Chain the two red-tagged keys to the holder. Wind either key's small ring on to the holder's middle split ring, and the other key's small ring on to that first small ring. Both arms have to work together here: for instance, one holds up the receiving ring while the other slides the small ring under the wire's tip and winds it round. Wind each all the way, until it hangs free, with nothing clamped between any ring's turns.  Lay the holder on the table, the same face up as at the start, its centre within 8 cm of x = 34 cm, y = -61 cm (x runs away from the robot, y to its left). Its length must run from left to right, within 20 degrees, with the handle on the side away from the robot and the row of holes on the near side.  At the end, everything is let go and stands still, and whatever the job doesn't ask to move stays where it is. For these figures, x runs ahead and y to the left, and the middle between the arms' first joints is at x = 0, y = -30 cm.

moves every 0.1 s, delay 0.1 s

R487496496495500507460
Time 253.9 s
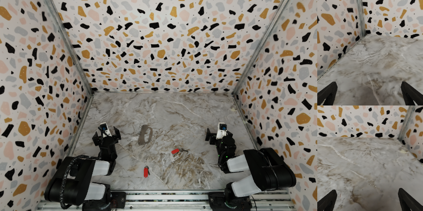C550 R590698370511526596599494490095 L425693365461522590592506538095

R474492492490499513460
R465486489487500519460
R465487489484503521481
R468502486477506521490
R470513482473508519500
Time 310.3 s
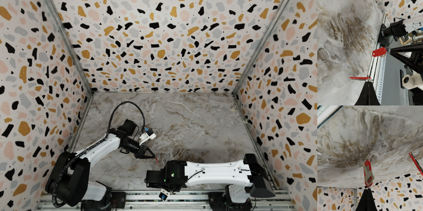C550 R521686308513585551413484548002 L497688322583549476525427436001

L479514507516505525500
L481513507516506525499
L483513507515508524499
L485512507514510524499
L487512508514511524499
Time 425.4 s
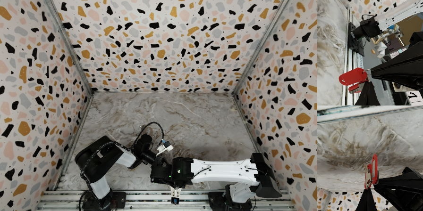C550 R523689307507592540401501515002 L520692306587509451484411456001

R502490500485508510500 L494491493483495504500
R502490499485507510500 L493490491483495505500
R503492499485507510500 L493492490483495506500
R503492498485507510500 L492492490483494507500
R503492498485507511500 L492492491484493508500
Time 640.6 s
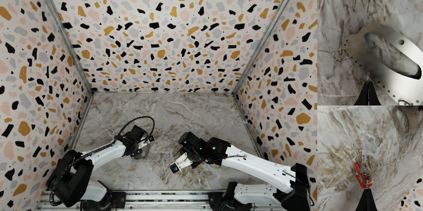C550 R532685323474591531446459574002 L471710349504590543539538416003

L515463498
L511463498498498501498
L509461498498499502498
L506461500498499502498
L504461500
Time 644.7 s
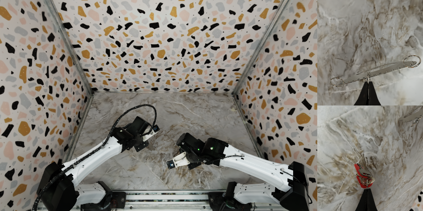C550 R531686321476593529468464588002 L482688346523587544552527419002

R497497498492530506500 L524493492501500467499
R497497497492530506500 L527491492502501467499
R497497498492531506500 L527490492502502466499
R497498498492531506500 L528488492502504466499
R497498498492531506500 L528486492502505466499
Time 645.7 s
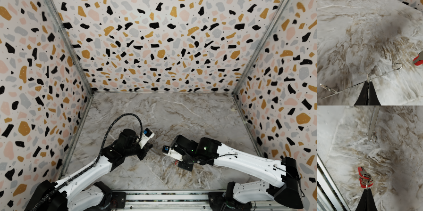C550 R528686319482595527536481591002 L495690338573556540557483419002

R497498499494531505500 L528474487505516466499
R497498499495531505500 L527476485505518468499
R498498499495531505500 L527474483506519468499
R498497498495531505500 L526470481508521469499
R498497499496531505500 L525468479510523470499
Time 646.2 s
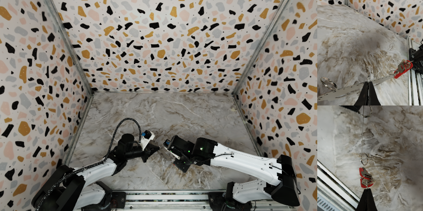C550 R527686317485596525568491573002 L505690335592528526535462415002

R498497499496531505500 L521466478511522474499
R498498499496531504500 L517466478512521477499
R498498499496531504500 L511470475504517482499
R498498499497531504500 L507477474495514487499
R498498499497532504500 L504483473487512491499
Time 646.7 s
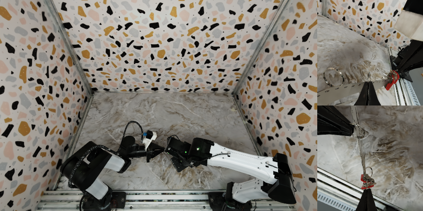C550 R526686316488596524587499549002 L511687332599509511513455412002

R498498500498532504500 L503491474481511494499
R498498500498532504500 L502497474478511497499
R499498500499531504500 L501501474476510498499
R499497501499531503500 L501503473474510500499
R499497501499530503500 L501505474474510500499
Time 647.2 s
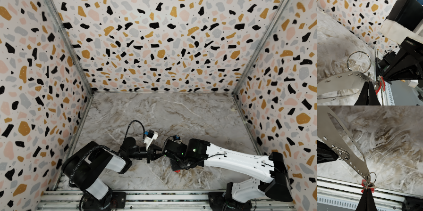C550 R524686314491597523599506516002 L513684326600505501504434425002

R500498502500524502500 L499504478481508500499
R502499502501520501500 L498505479483508501499
R502499502501516500500 L498503480485507501499
R502499502501515499500 L499503479484508501499
R501499503501512499500 L498503481488507501499
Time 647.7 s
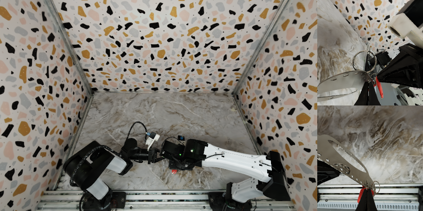C550 R523686314492597523599510491002 L514685322600505495502417444002

R502499504502508498500 L498503480487507501499
R503499504502505498500 L498504478486508501499
R503500504502504497500 L498503479489508500499
R503500505502503497500 L497501482493507500499
R503500505503503497500 L497499484498507499499
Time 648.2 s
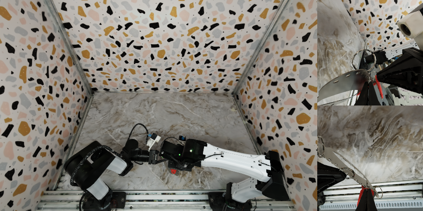C550 R523685313493597523598511484002 L515687320600507493503409459002

R503500504503502498500 L496498485500507498499
R503500503502501498500 L496497485501507498499
R503501502 L497497485501506498499
R502501502 L497496487502506498499
R501501501 L498495490503505497499
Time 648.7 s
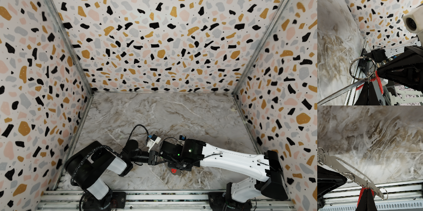C550 R523685314495597525598509483002 L515688318599508490504407463002

L499493493504504497499
L500493495504503497499
L500493497504502497499
L501493498504502497499
L501494498503502498499
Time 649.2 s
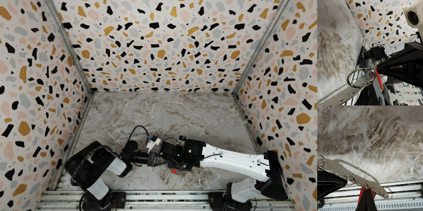C550 R523685314495597525598509484002 L514688317599507488502407463002

L501494498503501498499
R501502501 L501495499503501498499
L501495499503501498499
L501495499
L501496499
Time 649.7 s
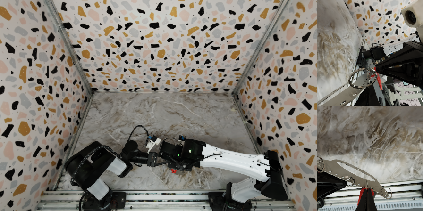C550 R523685314495597525598509484002 L514688317599507488501408462002

L501496499
R501502501 L501496499
R501502501 L501497499
R501502501 L501497499
R501502501 L500498499
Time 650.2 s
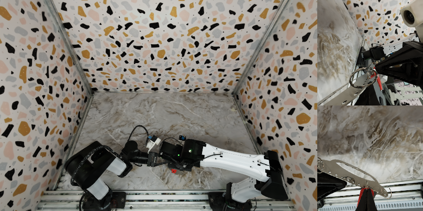C550 R523685314495597525598509484002 L514687317599506488501408461002

R501503501 L500498499
R501503501
R501503501
R501503501
R501503501
R501503501
R501498501 L500503500
R501494501 L500507500
R501490501 L500511500
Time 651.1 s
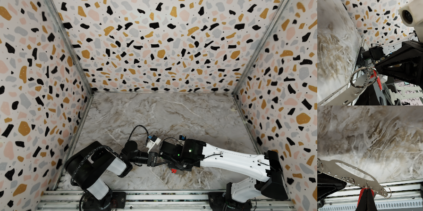C550 R523684314495597525598509484002 L514687317599505488499409459002

R500488501 L500517500497500502499
R500486501 L500522501495499504499
R500485501 L499526504493496505499
R502488502498500501500 L496526509499495505499
R504490504496500501500 L494524513506494504499
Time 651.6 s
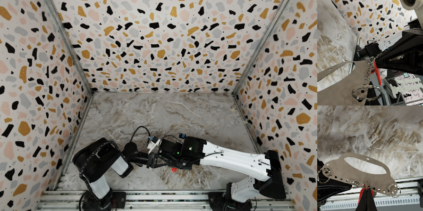C550 R523680314496597525598508484002 L515686314598501480491412454002

R506492505494500501500 L492519516513493502499
R505493503492498501500 L492517519518491501499
R503494500490497502500 L491518523519490501499
R501494497489496503500 L491518524519489501499
R501494496489496504500 L492519524519489501499
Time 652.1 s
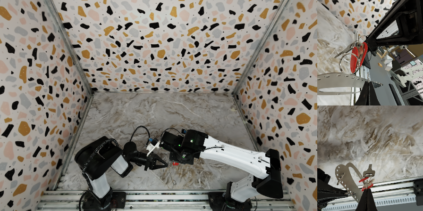C550 R526679319499598522598506480002 L513687312596500473482425436002

R500494495488496504500 L492519525518489501499
R500494496488496504500 L492519525518489502499
R499494496488496504500 L493519526517489502499
R500494496488495504500 L493520525516489502499
R499493495488495505500 L493522525513489504499
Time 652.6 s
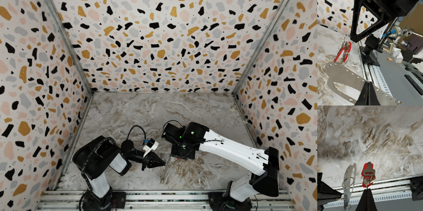C550 R528678322498599513598504480002 L510685313596500471473458413002

R500493495488495505500 L493524525512488504499
R500493495488496505500 L493525525511488505499
R498494493490496504500 L495527524502488507499
R496494491492496504500 L497529523494487509499
R495495489494496505500 L499529522487487510499
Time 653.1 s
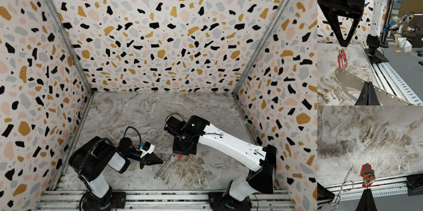C550 R529678323498600505598503481002 L507684314595500469469488406002

R495494490495497505500 L499529522484486511499
R495494490495498505500 L499529523482486511499
R496494491495498505500 L500529523482485512499
R496494492496498504500 L500528521482486511499
R497495495498499504500 L501526517483488511499
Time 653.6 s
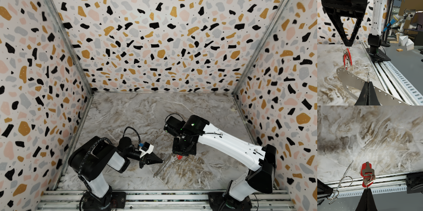C550 R529677322497600502598504482002 L507685316596501471471488405002

R499496497 L501523513484490509499
R500497499 L501519509487493508499
R501497500 L500515505489495506499
R501498500 L499510502491497505499
L499507499494499503499
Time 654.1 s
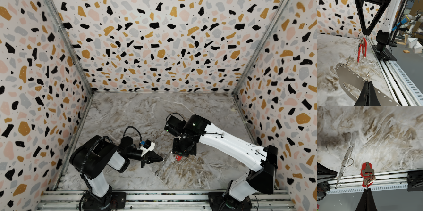C550 R528676320493600500598506483002 L508690320598505481482477404002

L499505498495500502499
R501502501 L499502497497501501499
R501502501 L499501497
R501502500 L499500497
R501502500 L500499498
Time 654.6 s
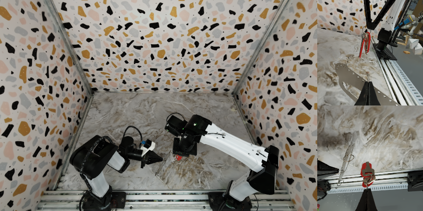C550 R528676320493600500598507483002 L507692320598507481484472405002

R501502500 L500498498
R501502500 L500498499
L500498499
L500498498
L500498499
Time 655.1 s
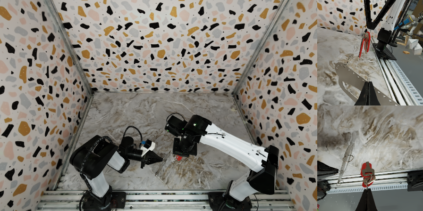C550 R528676320494600500598506483002 L507692320598507481483472406002

L500498499
L500498500
L500498500
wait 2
R497505497505500499500 L501496499494499501499
R495510494510501499500 L502493498486498502499
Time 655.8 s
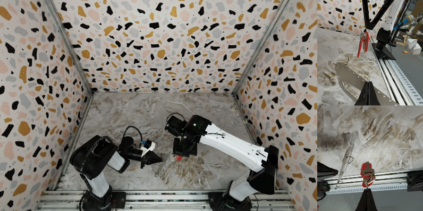C550 R529676321494600501598506483002 L507691319598506480483471406002

R493512491514501499500 L502492497479497503499
R489511491517502501500 L502494497474497504499
R488509495518503502500 L503494497472496504499
R487510498519505502500 L504493498473495504499
R487510498520505502500 L504491498473495504499
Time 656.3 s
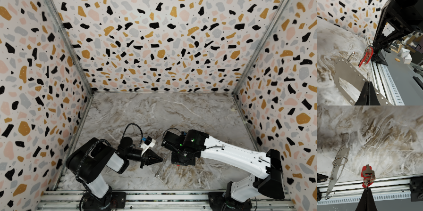C550 R527683315498599516599504486002 L507689318598505481486448416002

R487510498520505502500 L503490499474494504499
R490504502515505503500 L507495500477495504499
R493498506511505503500 L511502500481496504499
R495495508507504503500 L513506501484496504499
R497496506505502502500 L513506503487496503499
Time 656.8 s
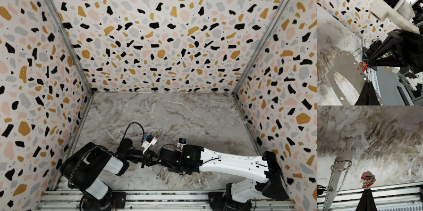C550 R524686313499595531599507484002 L509685316598503482490428431002

R498497504503502501500 L512505505491496502499
R499497503 L512504505493496502499
R499497502 L513501506495496501499
R499498502 L513499506496496500499
R499498501 L511499508497496500499
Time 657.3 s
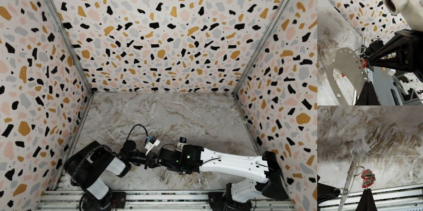C550 R524686314499594534598508482002 L512687315598505482494420441002

R499498500 L508498508499496499499
L506497508501497499499
L506497507502497499499
L505497507502498499499
L505497506502498499499
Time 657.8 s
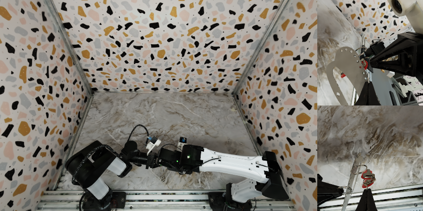C550 R524686314499594535598508482002 L514687315599505484495418443002

L504498505
L503500503
L501500502
hold
hold
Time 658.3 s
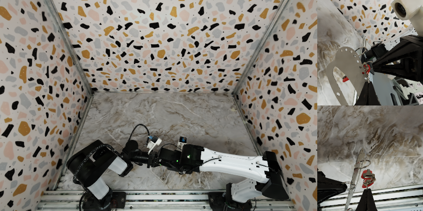C550 R524685314498594535598509482002 L515687316599505485496418443002

hold
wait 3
R500501500502499500500 L502499498497500500499
R500501500504500500500 L503499496494499501499
R500502500506500499500 L505499496491499501499
R501503502507501499500 L505499495490499502499
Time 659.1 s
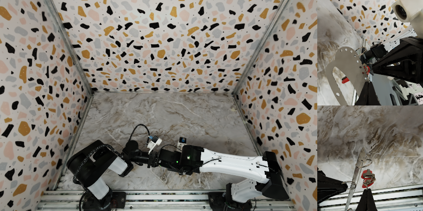C550 R523685314498593536598508483002 L515687316599505485496417444002

R502503503505502499500 L505499497492498501499
R503504504504502499500 L505499498495498501499
R504505503 L504499500497499500499
R503506502 L502499500
R503506501
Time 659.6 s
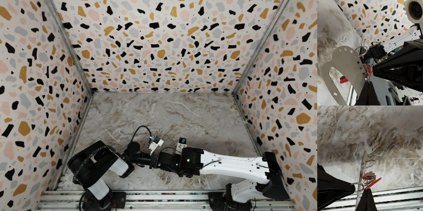C550 R523685314499591541598509483002 L517687315599505486497414450002

R503505501
R501503501
hold
hold
hold
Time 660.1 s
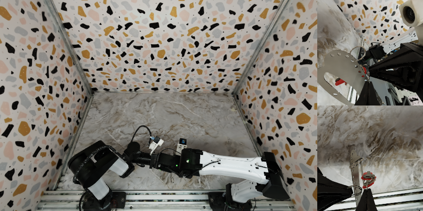C550 R524686314499591542598509483002 L517687315599505486497413450002

hold
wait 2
L500501499
L501502499
L501503499
L501504498
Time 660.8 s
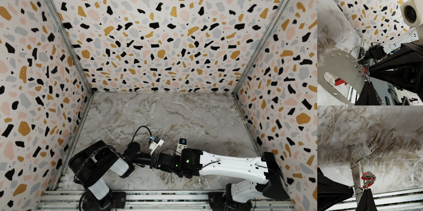C550 R524686314499591542598509483002 L518687315599505486497413451002

L500502499
hold
hold
hold
hold
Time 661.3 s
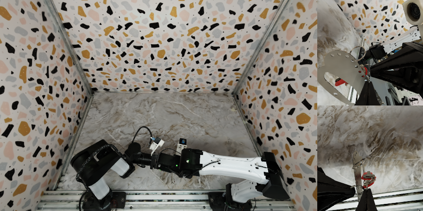C550 R524686314499591542598509483002 L518688314599505486497413451002

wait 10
L501500499
L502500499
L502500499
L503500499
L504500499
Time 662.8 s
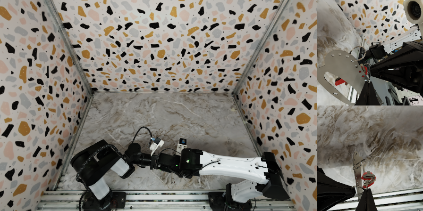C550 R524686314499591542598509483002 L518688314599505486497413451001

L504500499
L505500499
L505499500
L504499501
L503499502
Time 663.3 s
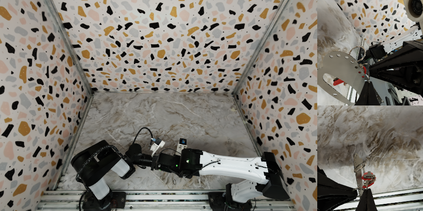C550 R524686314500591541598508483002 L519688313599505486497413451001

L503499502
L503499502
L503499501
L503499501
L503499502
L502499502
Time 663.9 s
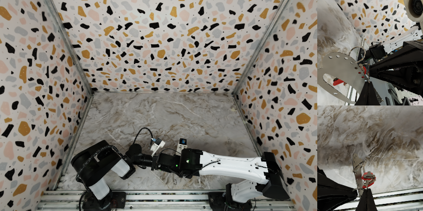C550 R524686314500591541598508483002 L519688313599505486497413451001

L502499501
R498499500
R498499500
R498499500
R497499500
R497499500
R497499500
R497499500
R497499500
R498499500
R498499500
R498499500
R498499500
R498499500
R498499500
R498499500
R498499500
R498499500
R498499500
R498499500
R498499500
R498500500 L500501501
R498499500
R498500500 L500502502
R498500500 L500503502
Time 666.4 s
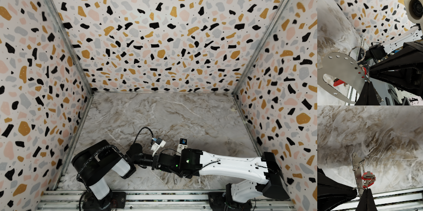C550 R525686314501591541598507482002 L520688314599505485497413451001

R497499501 L499503502
R497499501 L499503502
R497499501 L498504503
R497499501 L498504503
R497499501 L498505504
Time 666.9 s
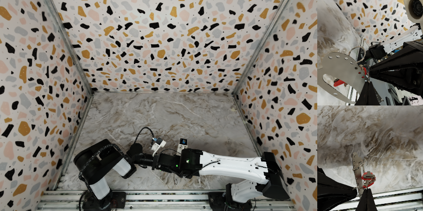C550 R525686314501591541598506482002 L520688314599504485496413450001

R496499501 L498505504
R497499501 L498504504
R497499501 L498504503
R497499501 L498503503
R497499501 L498503503
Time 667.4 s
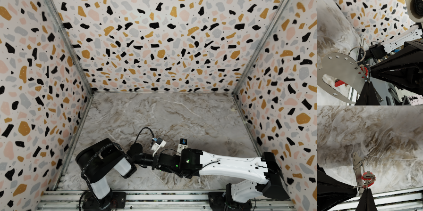C550 R525686314501591541598506482002 L520688314599504484496413450001

R497499501 L498504503
R497499501 L499504502
R497499501 L499503501
R497499501 L499503501
R497499501 L499503501
R497499501 L499503501
R497499500 L499504501
R497499500 L499504501
R497499500 L499505502
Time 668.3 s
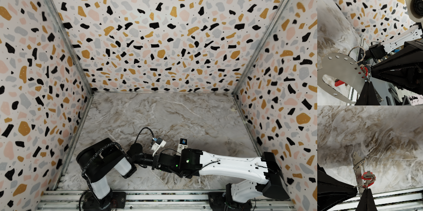C550 R525686314501591541598507482002 L520689314599504484496413450001

R497499500 L499504502
L499502501
L499502501
L499503501
L499503501
